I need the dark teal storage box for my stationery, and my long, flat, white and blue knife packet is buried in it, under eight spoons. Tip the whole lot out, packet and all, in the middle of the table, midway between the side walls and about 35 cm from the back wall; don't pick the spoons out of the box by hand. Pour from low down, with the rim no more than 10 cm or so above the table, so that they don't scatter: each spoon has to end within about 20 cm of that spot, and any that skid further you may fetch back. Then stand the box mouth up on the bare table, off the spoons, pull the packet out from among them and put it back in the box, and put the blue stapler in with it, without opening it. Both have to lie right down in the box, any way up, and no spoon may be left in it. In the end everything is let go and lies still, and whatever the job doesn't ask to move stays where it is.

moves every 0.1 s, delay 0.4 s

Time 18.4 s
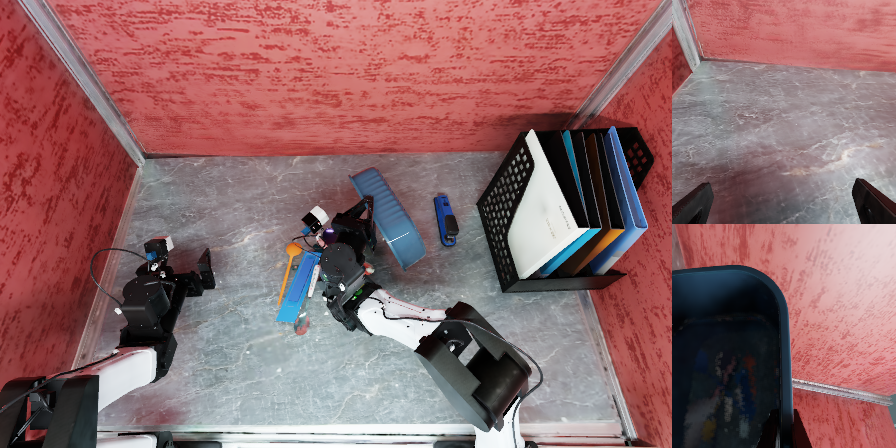C561 R517662352540495592470405508005 L419690336500533594600491503091

R501513499497500497495
R500504499
hold
R500496500
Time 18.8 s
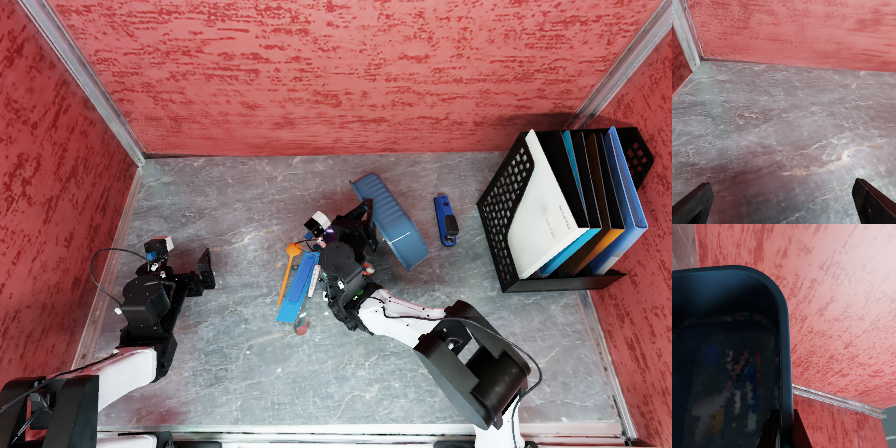C561 R518669352539499592462409515005 L419690336500533594600491503091

R500496500
R500496500
R500497500
R500497500
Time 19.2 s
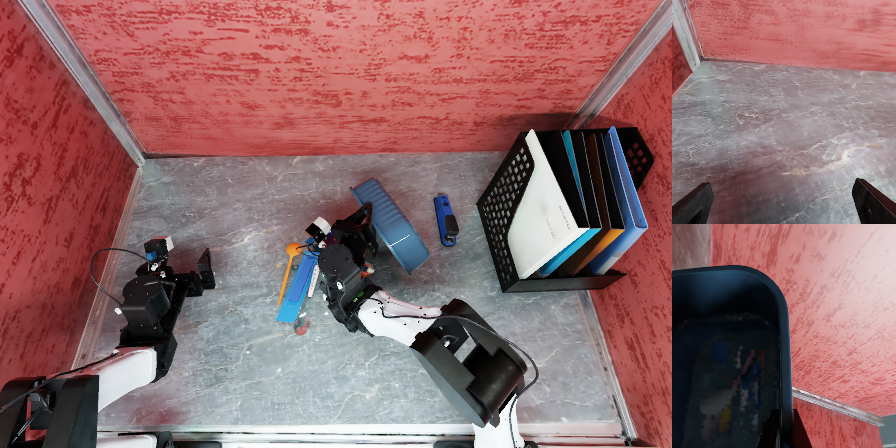C561 R518670352539499592461409516005 L419690336500533594600491503091

R500497500
R500497500
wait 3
R501498499500501502495
R503498498499501504495
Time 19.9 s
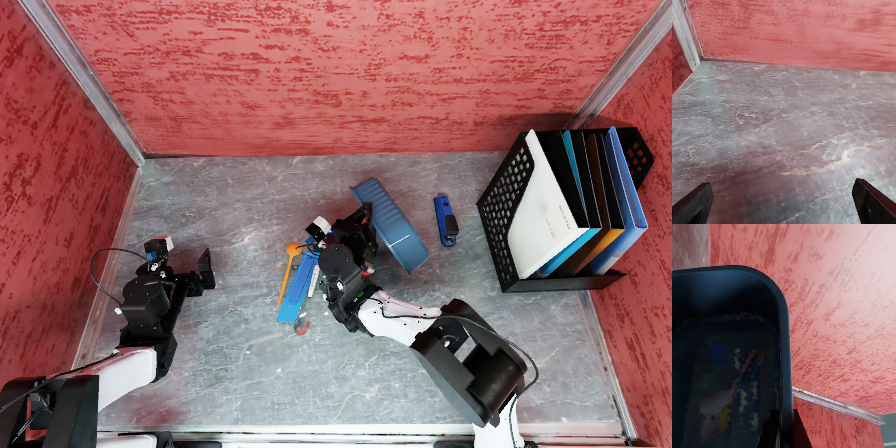C561 R518669352539499592461409515005 L419690336500533594600491503091

R508497494498502510495
R513494490497503515495
R520488486497504521495
R525485482497505525495
R528490481495506527495
R528498480493506526495
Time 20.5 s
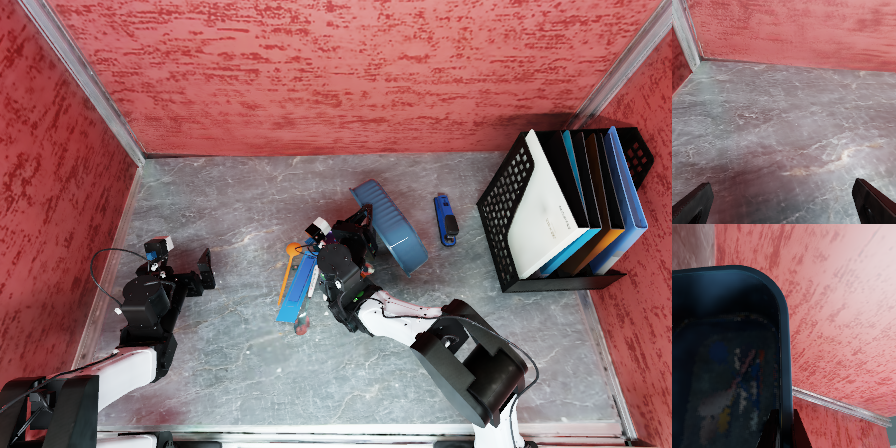C561 R518671352539503592466407518005 L419690336500533594600491503091

R528504480492505526496
R527504479492505527495
R529502477493506528495
R531502475493506528495
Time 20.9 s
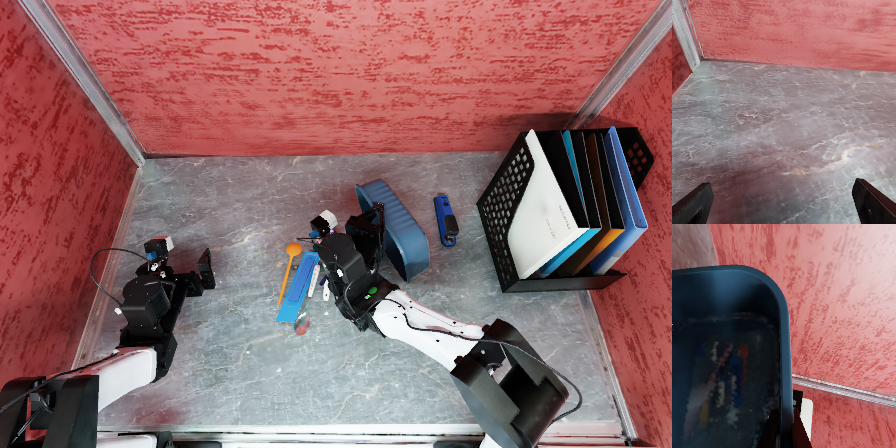C561 R525664347540514590492402519005 L419690336500533594600491503091

R534506473494506528495
R537511470493506528495
R538515469492506527495
R536514469493506528495
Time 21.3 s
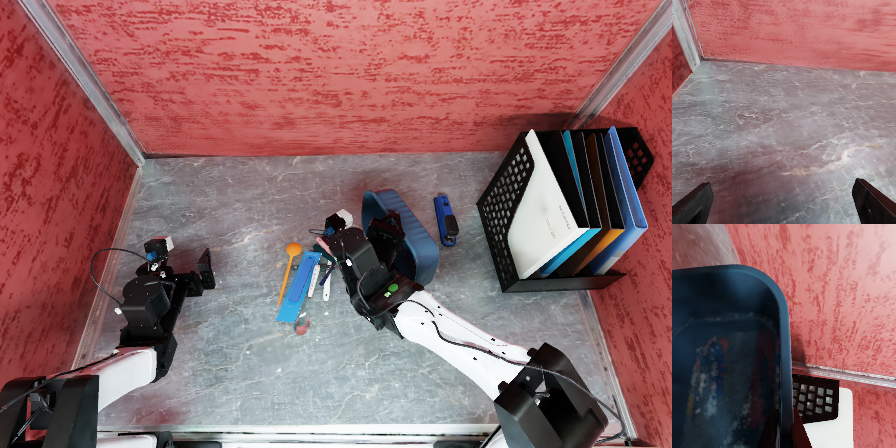C561 R533664342538532587522406525005 L419690336500533594600491503091

R534513469493505528495
R532513469494505529495
R530515470494505529495
R528517471494504529495
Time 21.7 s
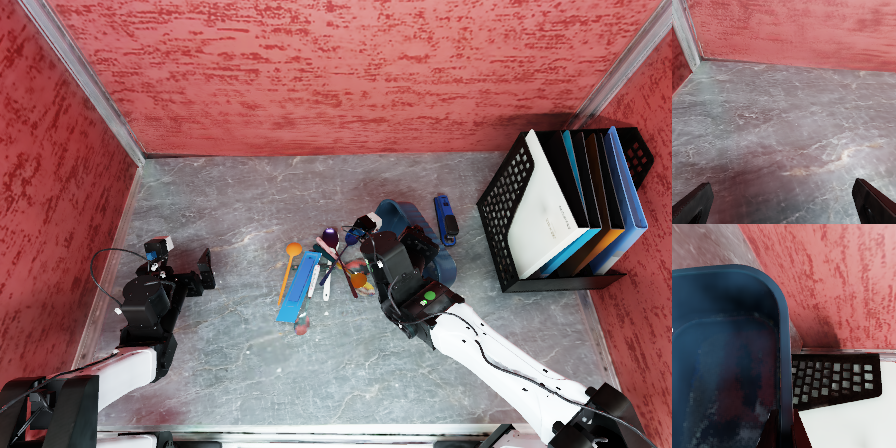C561 R545667334532546583547416528005 L419690336500533594600491503091

R525522472493504529495
R523525473493503529495
R520527474493503529495
R518528475493502529495
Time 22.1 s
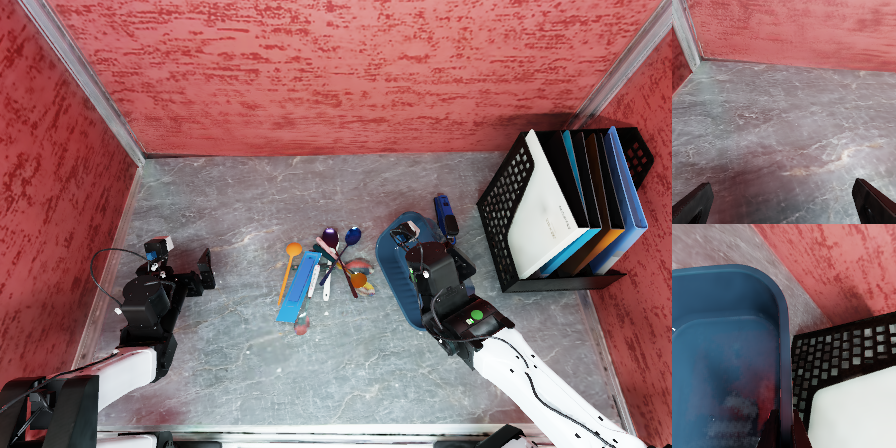C561 R555669327525555580567430527005 L419690336500533594600491503091

R516528475494502530495
R515527476495501531495
R511528478496501531495
R507528481497500531495
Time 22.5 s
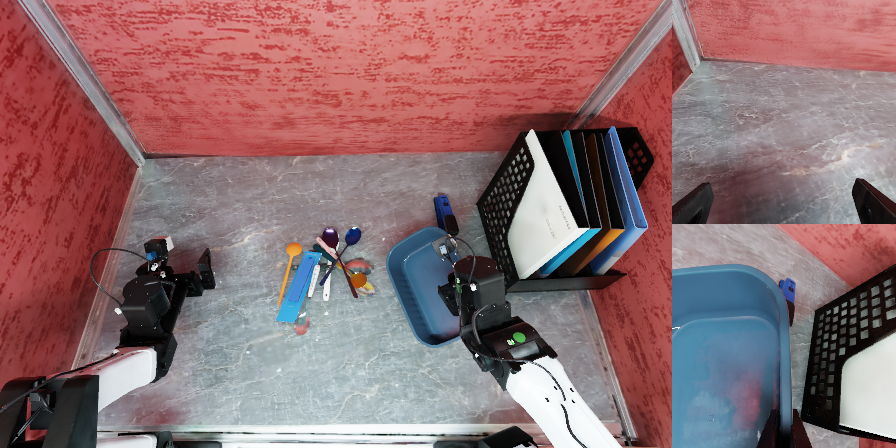C561 R568678318513565574586455525005 L419690336500533594600491503091

R499530486498499531495
R495528491499498529495
R490521496501497524495
R488517499501497519495
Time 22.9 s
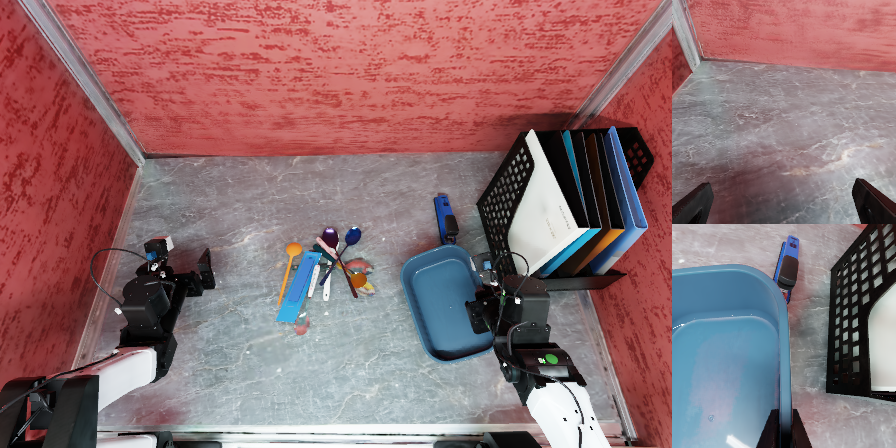C561 R577687311503571570595477520005 L419690336500533594600491503091

R488513500502497516496
R491512500502498514495
R493511500502499512495
R493508500501499510495
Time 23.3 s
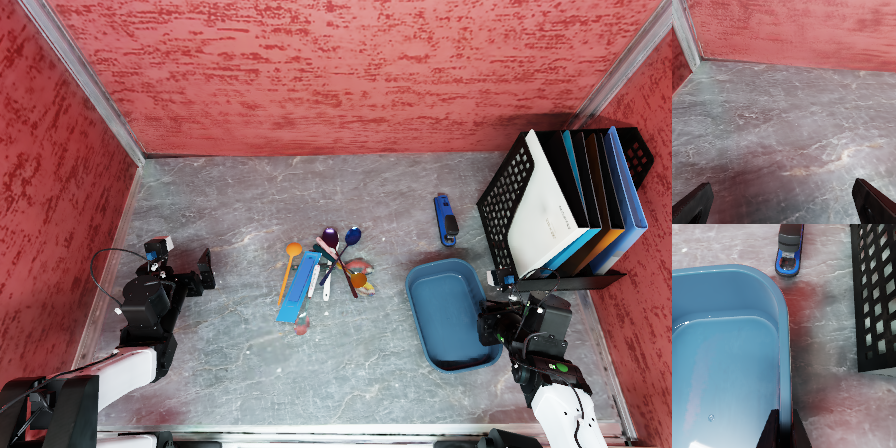C561 R578697308489573568598499518005 L419690336500533594600491503091

R492505500502498508495
R493505500501499507496
R493508498501499507495
R494509497500499507495
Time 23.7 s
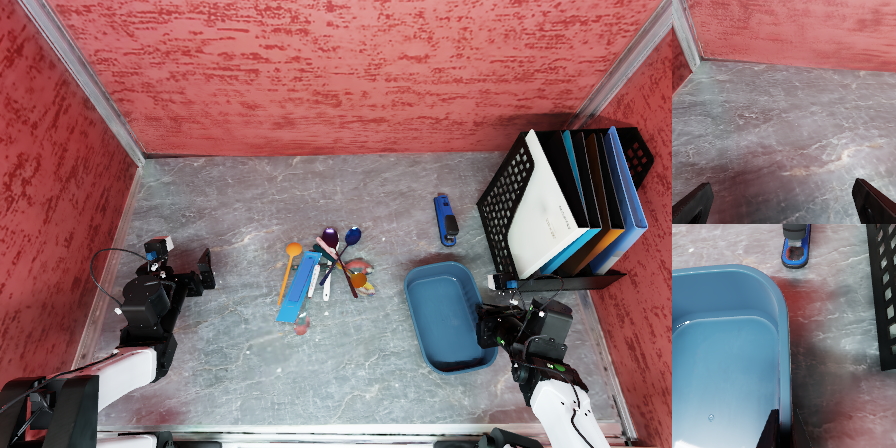C561 R578701308483571568598507518005 L419690336500533594600491503091

R494508497500499506495
R494505498500499505495
R493504498500499504495
R494504496499499504495
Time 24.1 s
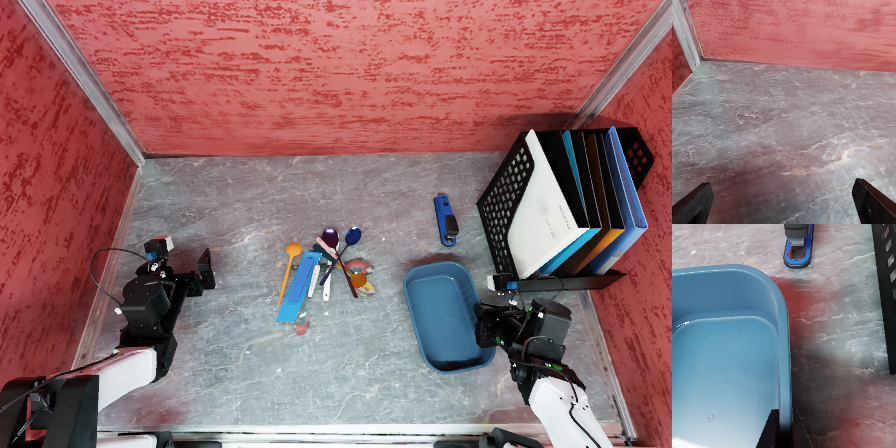C561 R578703309481570569598509518005 L419690336500533594600491503091

R494505495499499504495
R494505494498499503495
R494505494498499503495
R495506494498499503495
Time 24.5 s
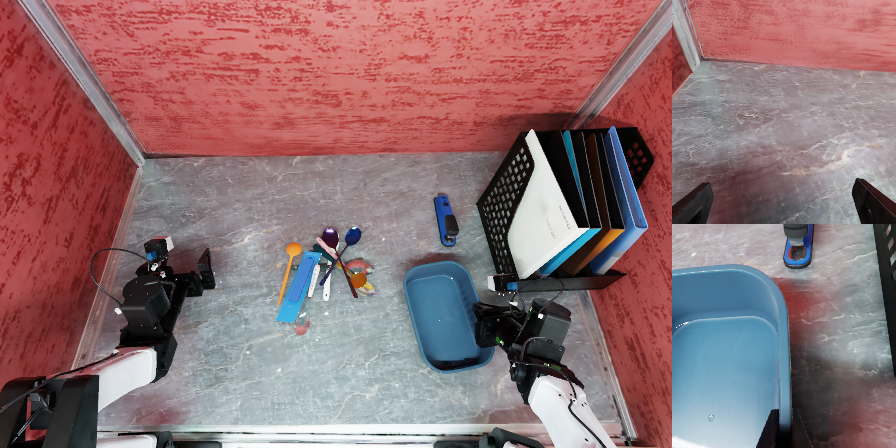C561 R578703309480569570598510518005 L419691336500533594600491503091

R496505494498500503495
R497505495
R498504496
R499504496
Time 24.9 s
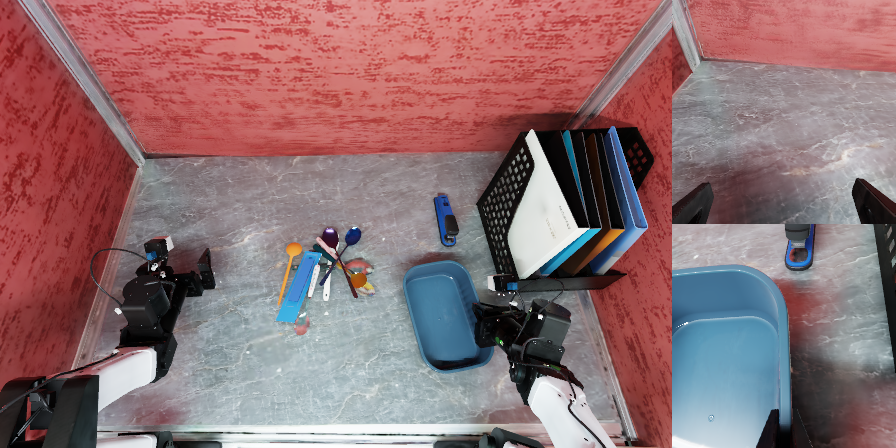C561 R577703309479568570598512519005 L419690336500533594600491503091

R499504496
R500504497
R500503497
R500502498
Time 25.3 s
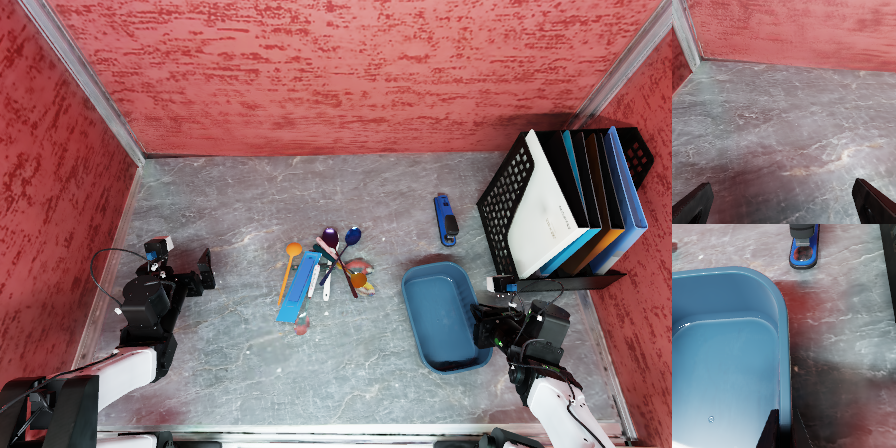C561 R577704309477568570597513519005 L419690336500533594600491503091

R500502498
R500502498
hold
hold
hold
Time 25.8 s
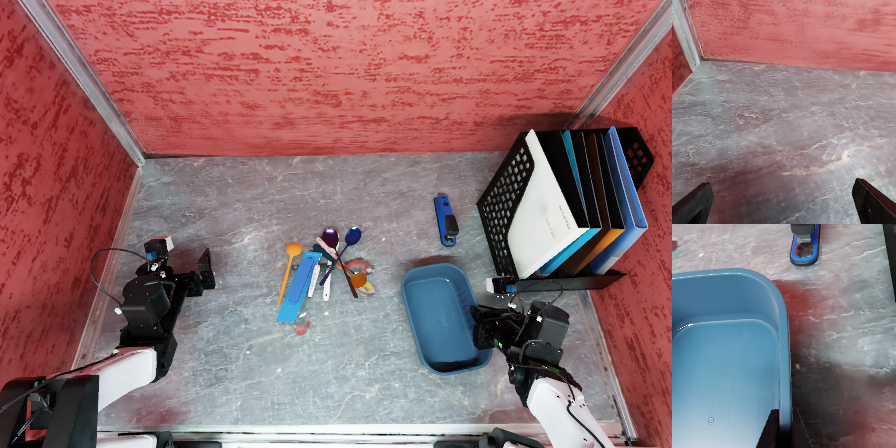C561 R577704308477568569597514518005 L419691336500533594600491503091

hold
hold
hold
R501499501
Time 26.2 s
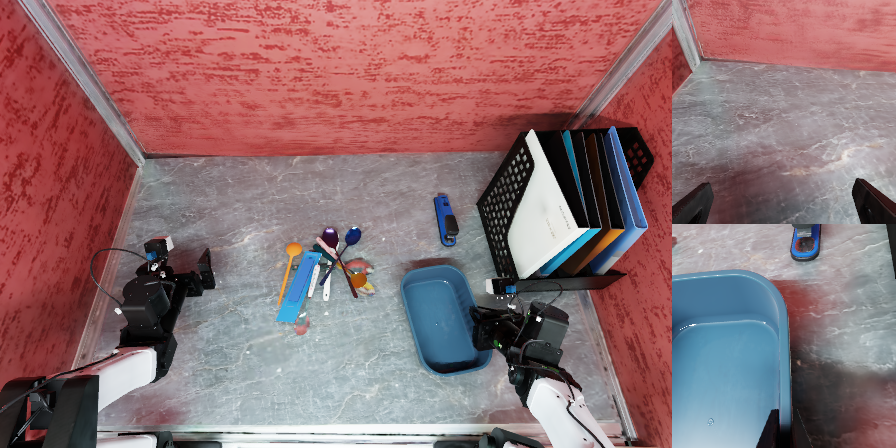C561 R576705308477569569597514518005 L419691336500533594600491503091

R501499501
R501499501
R501499501500500499519
R501499501500500499519
R501498502501500499515
R501496504
R501496504
R501496504
R502489504
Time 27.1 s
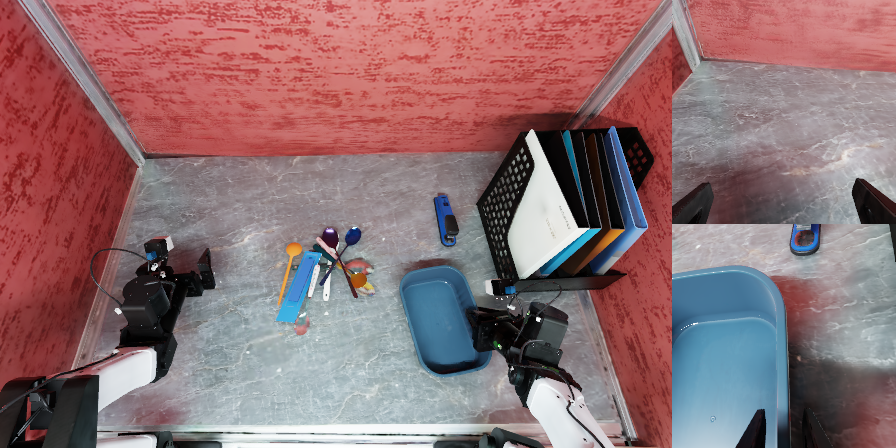C561 R577706307477570568597515517023 L419691336500533594600491503091

R503482504
R500467506502498499507
R497455508502497498507
R484450511501493496511
R472455509500491494507
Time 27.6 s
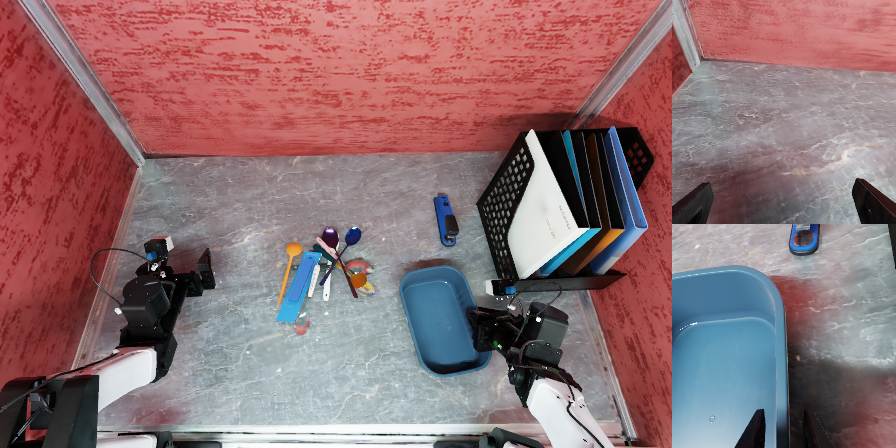C561 R577705307478570568597514518023 L419691336500533594600491503091

R461464508498489493510
R461469508497490491506
R472476507498494492506
R482481507498497494500
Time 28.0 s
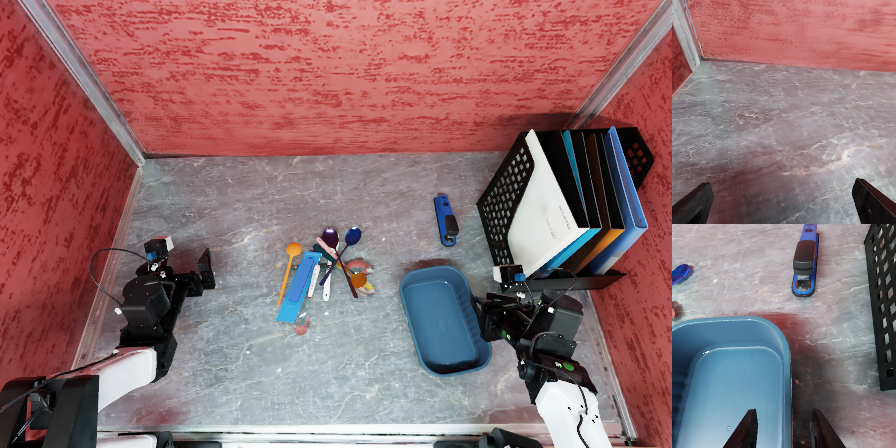C561 R571687312475566571596507526037 L419691336500533594600491503091

R494493503497501497500
R499498502497501498500
R500499502
R499497503
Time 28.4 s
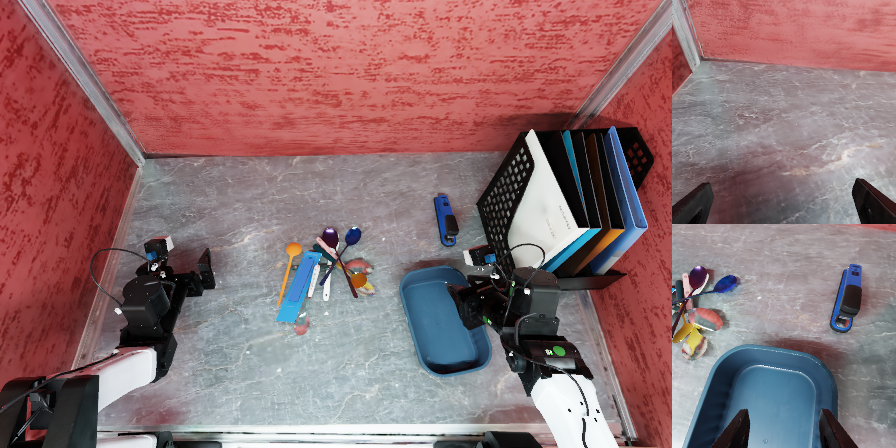C561 R561679315473568568593500536044 L419691336500533594600491503091

R499496503
R498495503
R498495503
R498497502
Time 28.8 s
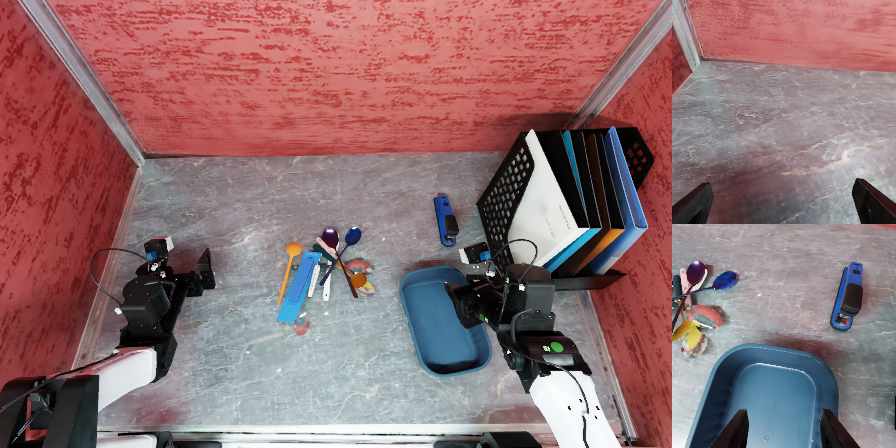C561 R561680315475570567593499536044 L419691336500533594600491503091

hold
hold
hold
R495501500499502500500
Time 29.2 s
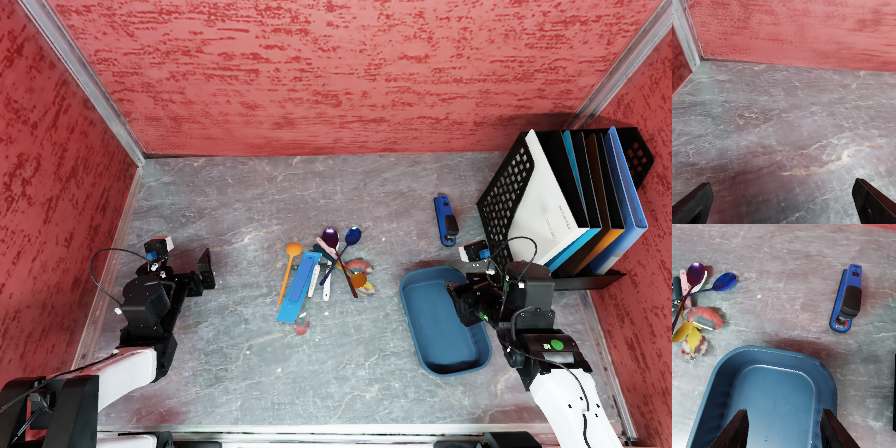C561 R561679315475570567593499536044 L419691336500533594600491503091

R489502500499503500500
R476504500498506500500
R469506501497510499500
R477504502498511499500
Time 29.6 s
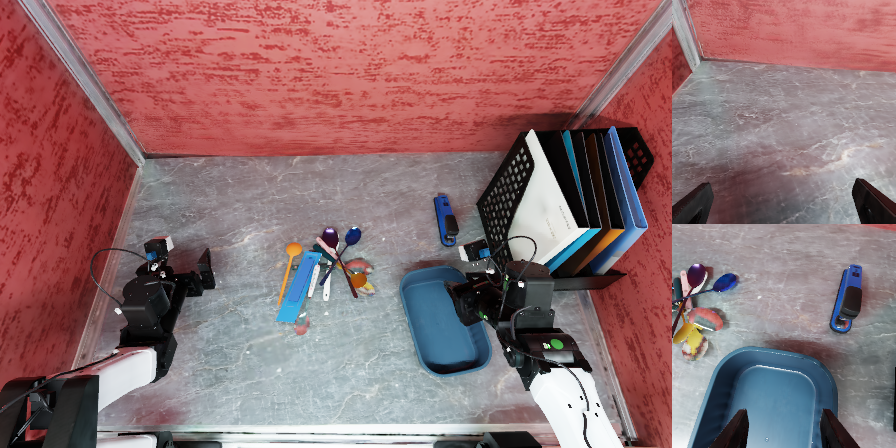C561 R560679315475570567593499536044 L419691336500533594600491503091

R480502506499514499500
R478501507499517499500
R470502507499517499500
R467504505498517499500
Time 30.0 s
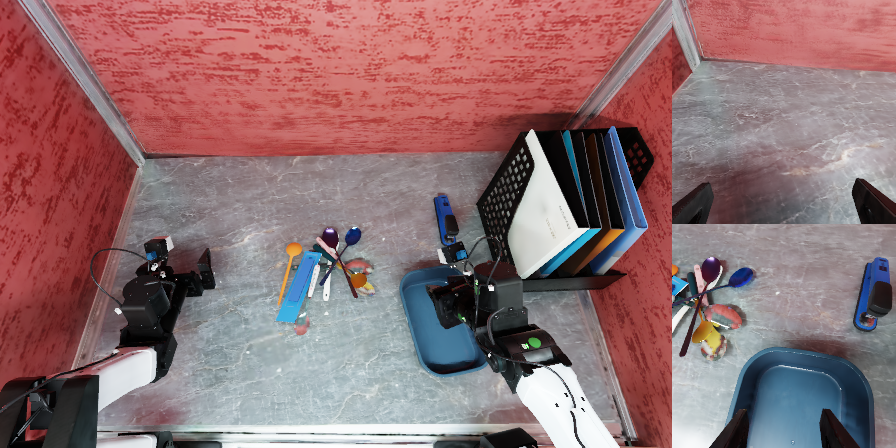C561 R548682313475574563593500536044 L419691336500533594600491503091

R471505504498519499500
R472505504498520498500
R471506503498520498500
R471507503497520498500
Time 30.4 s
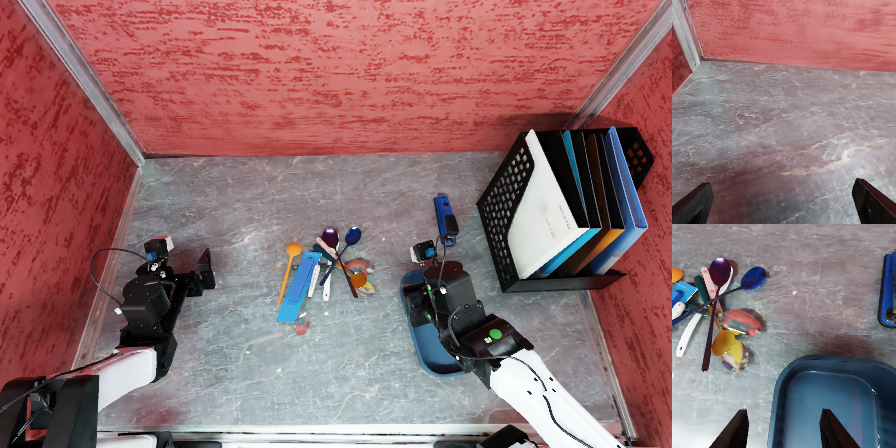C561 R535683314484577562597500525044 L419691336500533594600491503091

R473508502497519497500
R473509501497519497500
R473510499496518496500
R474511498496517496500
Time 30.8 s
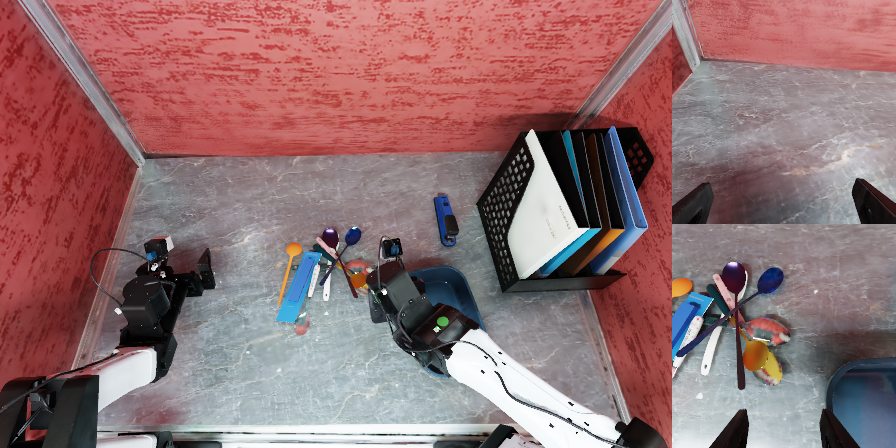C561 R520685315492579561599500512044 L419691336500533594600491503091

R474511498496517495500
R475512497496517495500
R476512497496517494500
R476513496495517493500
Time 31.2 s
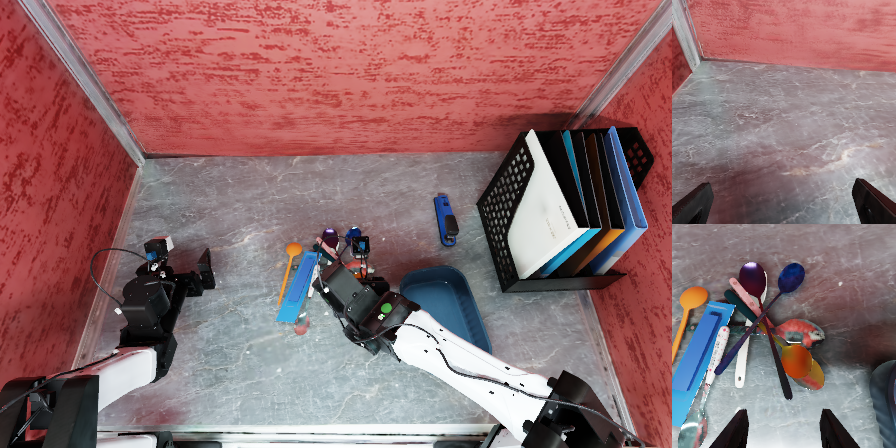C561 R506687316500582558600500500044 L419691336500533594600491503091

R478513496495516493500
R481513496495515492500
R495511494496512492500
R500510494496510491500
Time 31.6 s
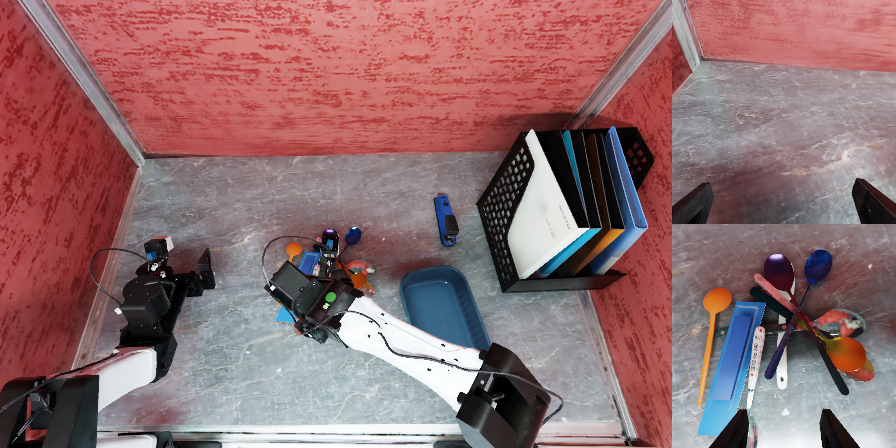C561 R491689317507584553599500487044 L419691336500533594600491503091

R503509495496509491500
R499508498497508491500
R500511496497506491500
R504511495497505491500
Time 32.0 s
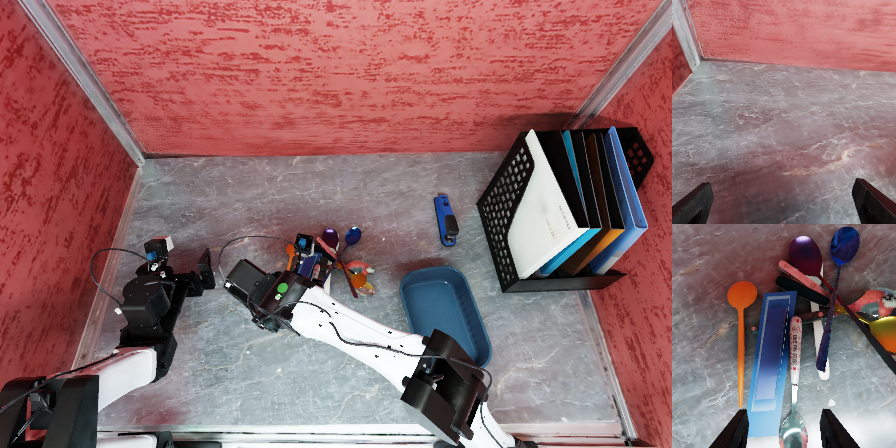C561 R482691316512586549597499478044 L419691336500533594600491503091

R507510495498504491500
R507508496498504492500
R506508497498504492500
R505509497498504492500
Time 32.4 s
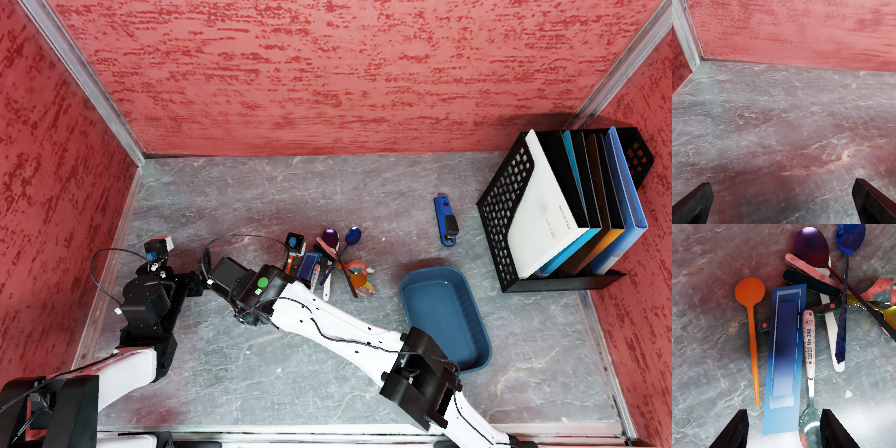C561 R476692317515587547596499471044 L419691336500533594600491503091

R506510497498503492500
R510510496498502491500
R512509497498501491500
R512508498498501492500
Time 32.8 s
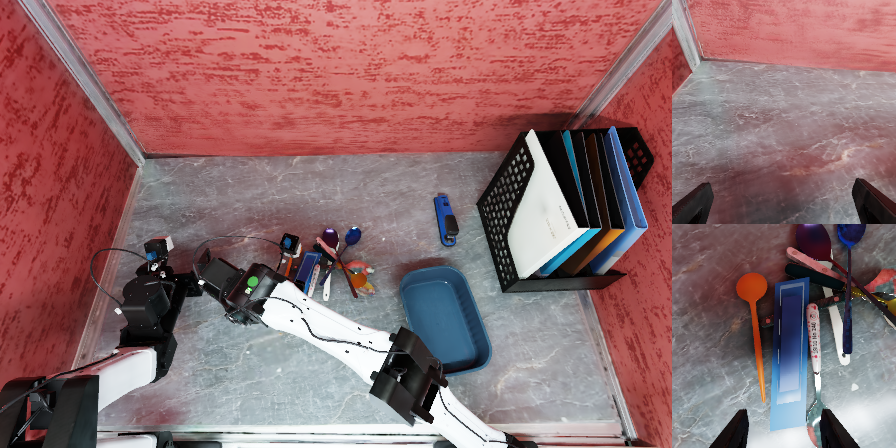C561 R474692317516587546595499468044 L419691336500533594600491503091

R512508498499501493500
R511508498499500493500
R511509498499500493500
R510508499499500493500
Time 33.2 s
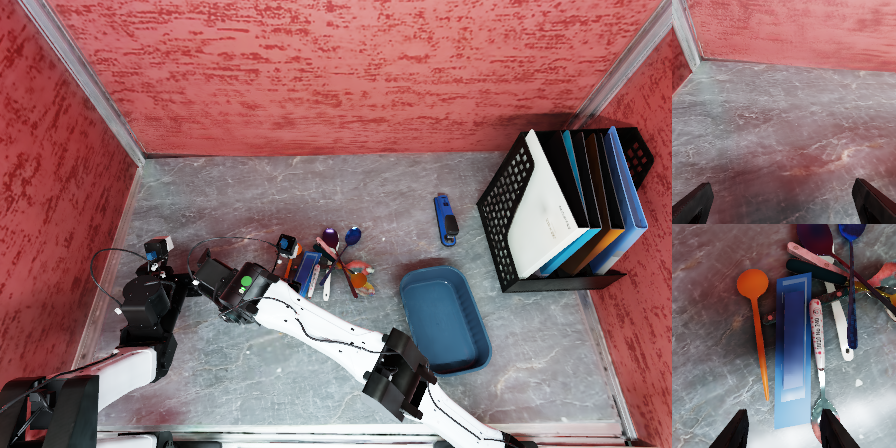C561 R473692316518588545594497467044 L419691336500533594600491503091

R509507500500500494500
R506505500500500496500
R503502501
hold
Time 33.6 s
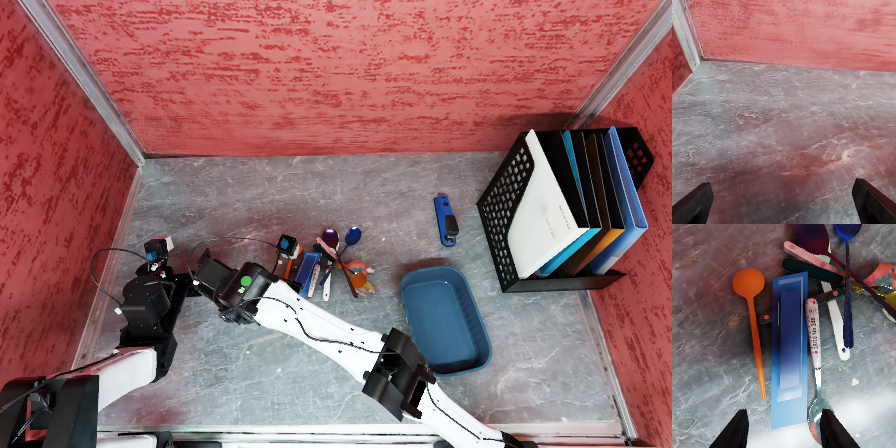C561 R475694316521587544594494467044 L419691336500533594600491503091

hold
hold
R500504503499500502500
R501508506499500503500
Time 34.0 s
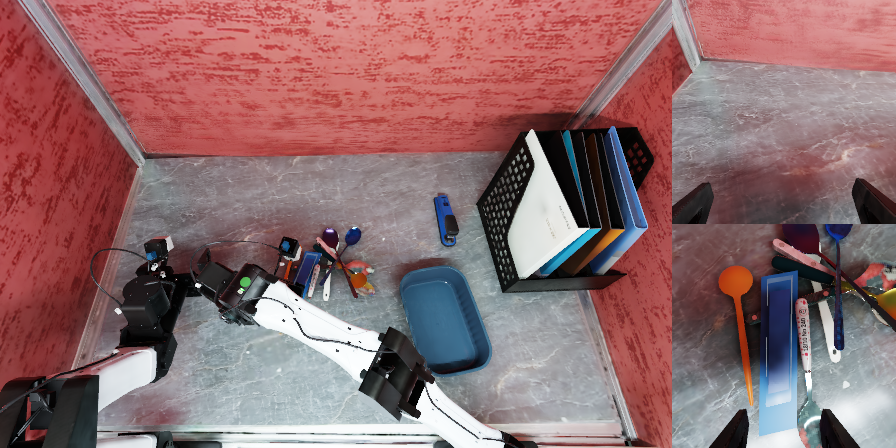C561 R476695316524587544594491467044 L419691336500533594600491503091

R501518509499501505500
R497517511499501508500
R494507512500501510500
R490499511501500512500
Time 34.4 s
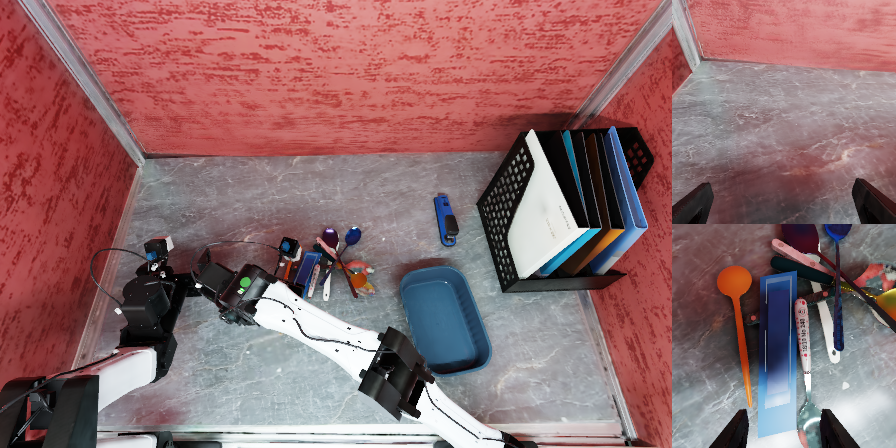C561 R477698315525587543594489467044 L419691336500533594600491503091

R488497507501500511500
R489497504501499510500
R488491504501499510500
R490492503500499509500
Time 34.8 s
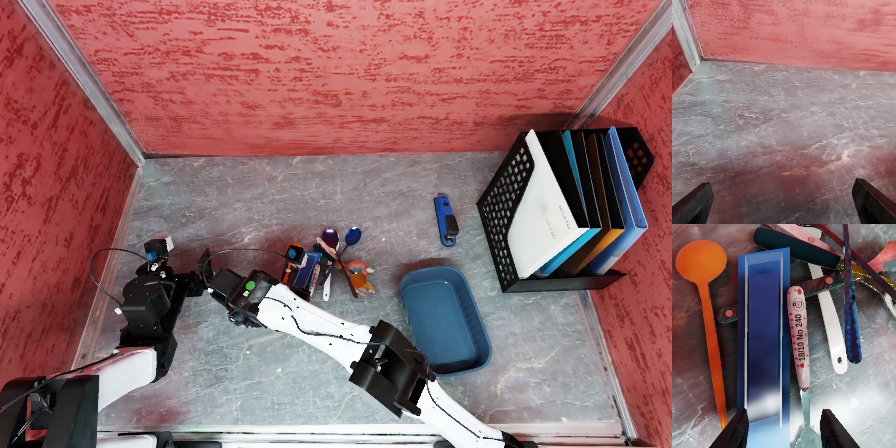C561 R479708317527587541593487466044 L419691336500533594600491503091

R490493503500500508500
R491495502500500508500
R492498501499500507500
R493497501499500507500
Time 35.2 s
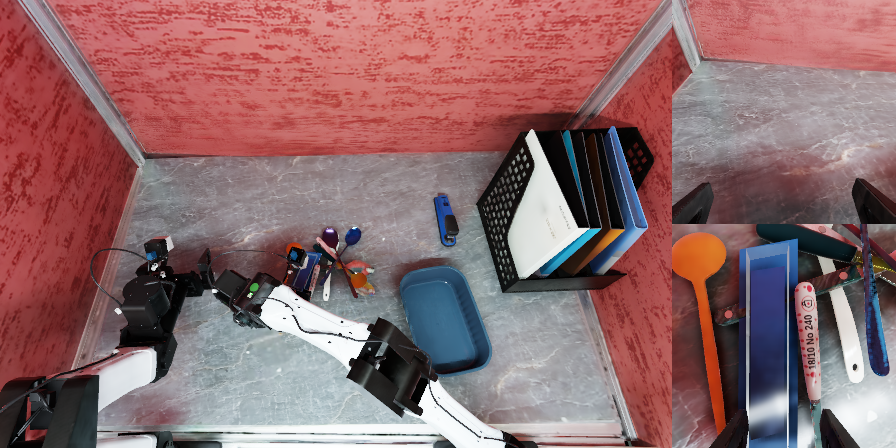C561 R479711318525587542594489466044 L419691336500533594600491503091

R493500501499500506500
R493502501498500506500
R494502500498500506500
R494501500498500505500
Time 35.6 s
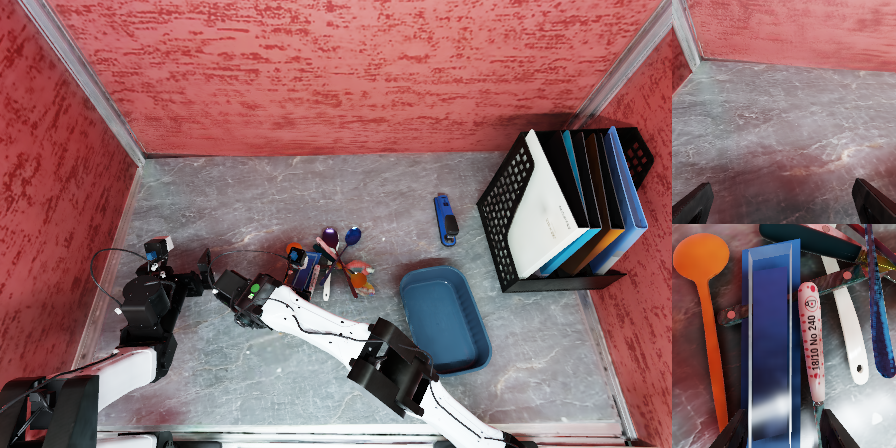C561 R479711318524587543594490466044 L419691336500533594600491503091

R495501499498500505500
R495501500498500505500
R495501500498500505500
R495501499498500504500
